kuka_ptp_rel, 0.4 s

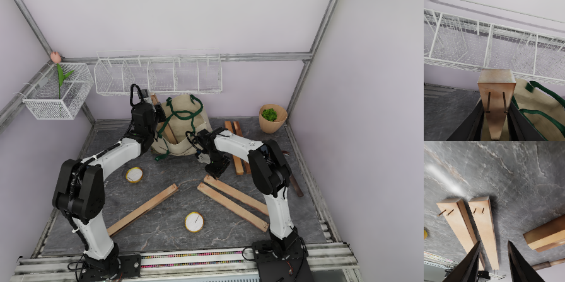R joints 33 117 91 -69 3 -15, 313 -112 68, -5 -9 -99, 74 -67 2, 45. L joints -22 106 79 18 -19 -13, 548 143 287, 99 -5 -15, -2 -98 18, 32. Camera -135 -24 855, 63 -7 -77, -10 -99 2

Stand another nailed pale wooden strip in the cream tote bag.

R: PTP_REL {A1 1.74, A2 1.82, A3 1.55, A4 -0.77, A5 0.24, A6 -1.47}
R: GRIP(46.4)
L: GRIP(0.0)
